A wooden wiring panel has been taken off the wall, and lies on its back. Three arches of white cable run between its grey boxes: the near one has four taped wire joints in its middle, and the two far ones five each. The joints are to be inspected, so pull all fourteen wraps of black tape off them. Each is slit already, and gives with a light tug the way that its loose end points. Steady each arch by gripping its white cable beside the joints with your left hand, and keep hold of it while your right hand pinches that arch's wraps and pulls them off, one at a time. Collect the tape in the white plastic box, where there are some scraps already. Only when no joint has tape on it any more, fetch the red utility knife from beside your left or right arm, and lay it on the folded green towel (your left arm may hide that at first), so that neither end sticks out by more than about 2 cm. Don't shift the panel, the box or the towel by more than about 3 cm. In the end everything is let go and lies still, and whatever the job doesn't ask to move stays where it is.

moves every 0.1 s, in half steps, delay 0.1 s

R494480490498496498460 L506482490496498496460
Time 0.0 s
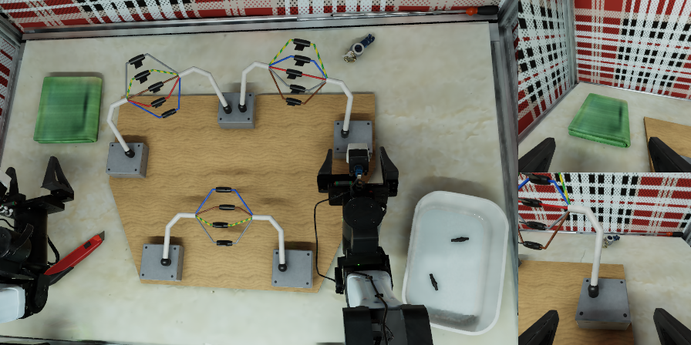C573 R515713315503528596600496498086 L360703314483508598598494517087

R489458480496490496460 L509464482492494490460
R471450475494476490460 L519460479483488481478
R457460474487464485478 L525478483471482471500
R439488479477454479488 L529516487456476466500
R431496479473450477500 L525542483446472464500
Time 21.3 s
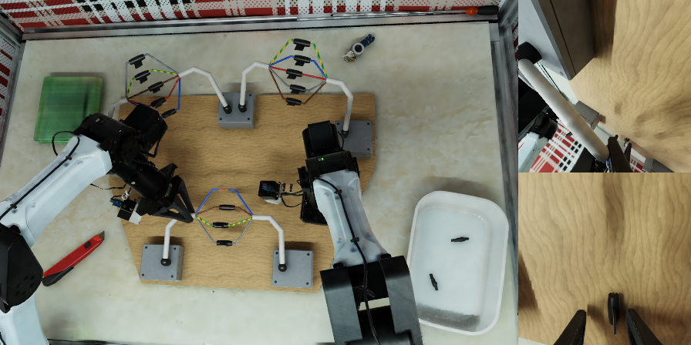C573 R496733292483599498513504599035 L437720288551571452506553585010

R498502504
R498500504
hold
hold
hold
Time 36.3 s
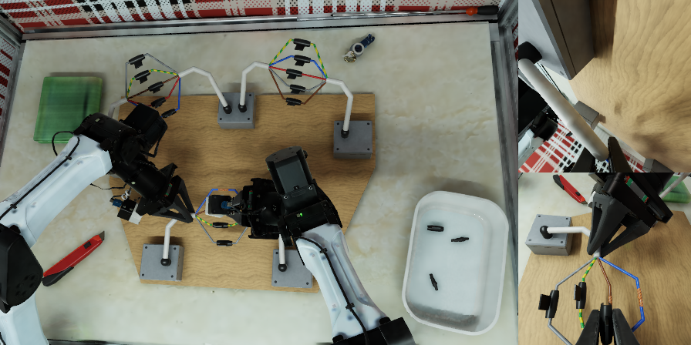C573 R458710288420559512506487599010 L437720288551571452506553585010

R575472480497508484491
R583490476493510478491
R589508472489510475491
R593516470489508473491
R593518470489508473491
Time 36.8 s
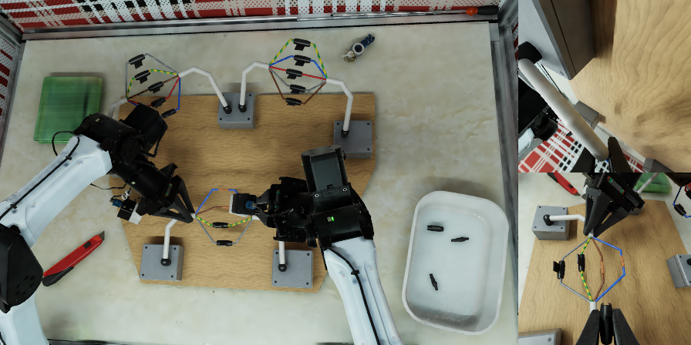C573 R472703287426564519513485598010 L437720288551571452506553585010

R595520469489508473491
R593520470489508473491
R593520470491506472491
R593520470491506472491
R593520468491506472491
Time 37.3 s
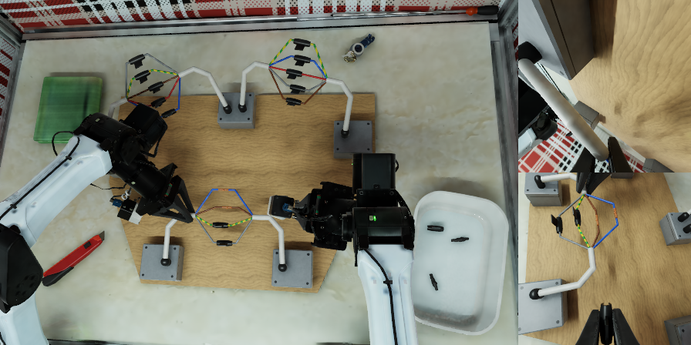C573 R491703284436573524519486597010 L437720288551571452506553585010

R591520468489504475491
R591520468489504475491
R591522468489504475491
R588524466487504475491
R586526466485504475491
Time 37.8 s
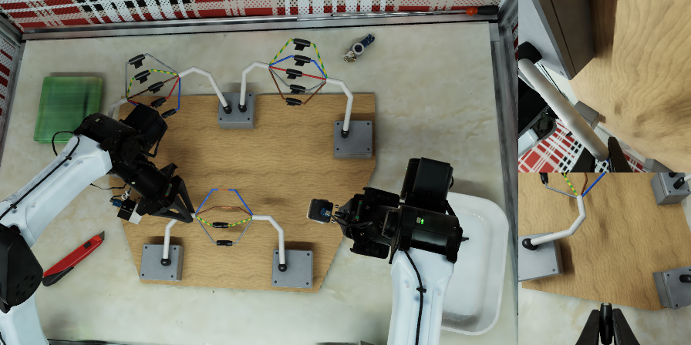C573 R509703282449581528525483595010 L437720288551571452506553585010

R589528468485504475491
R587530468485504477491
R589536468483504479491
R589538470483504479491
R587538472483504479491
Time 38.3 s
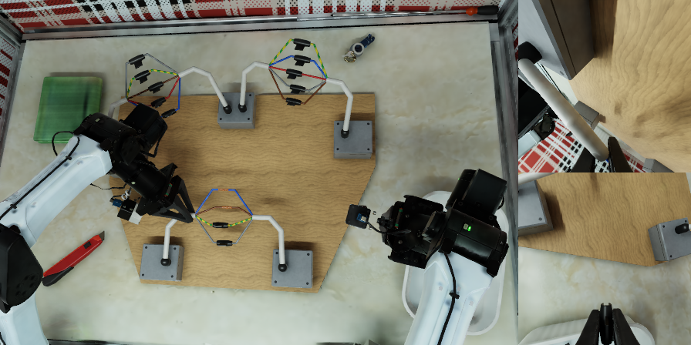C573 R527706279463588530530481593010 L437720288551571452506553585010

R581546472485504479491
R579556474485504479491
R579562478487506481491
R565582481485506483491
R553598479485506487491
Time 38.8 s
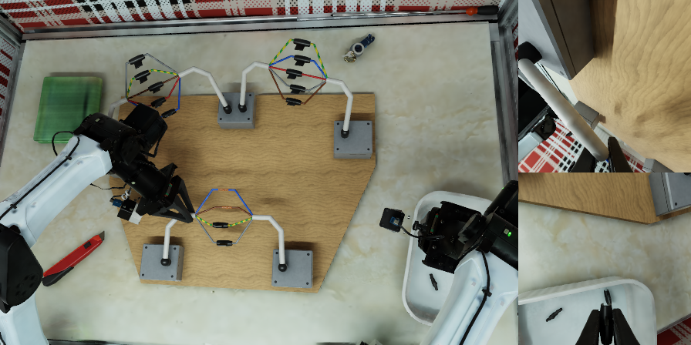C573 R544711277476592530534479592010 L437720288551571452506553585010

R539600482485504489491
R533590486488504491491
R528578491490502492491
R520570491492502494491
R513566487490502496491
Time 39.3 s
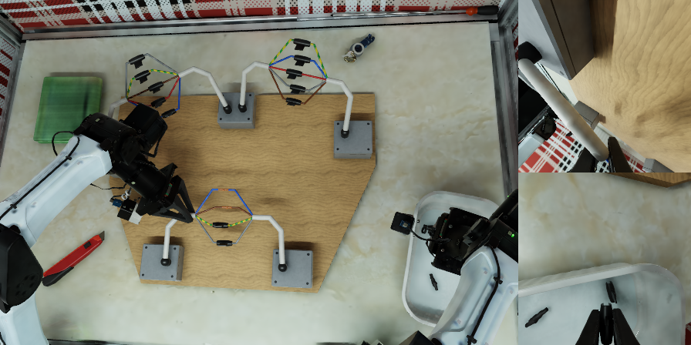C573 R551724276482594529535479591010 L437720288551571452506553585010

R507556484490502498491
R503550484490502498491
R499542480488502501516
R495540478488502501516
R493536476486502503513
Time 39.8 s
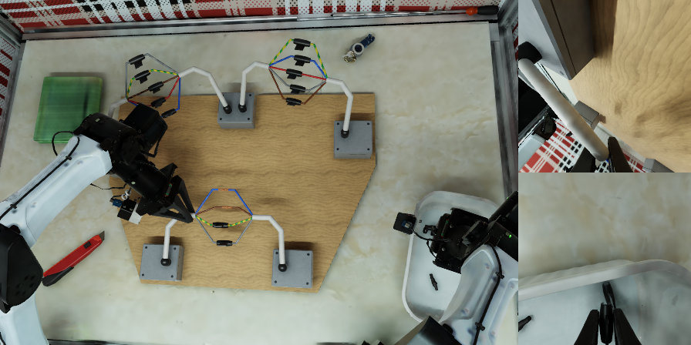C573 R553729278484594530535477591018 L437720288551571452506553585010

R491534474486502503500
R485492471484498501500
R478454465484496499500
R470428461484492499500
R466416464484490497500
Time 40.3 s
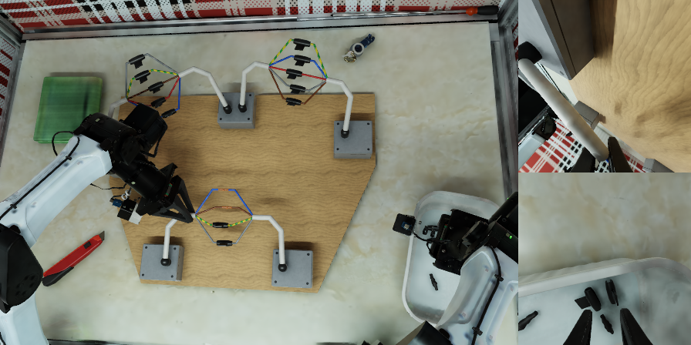C573 R553726276485594529534477591024 L437720288551571452506553585010

R444434463482488503500
R426454459478486509500
R410470460479488513500
R406478466483490513500
R405482472485494513500
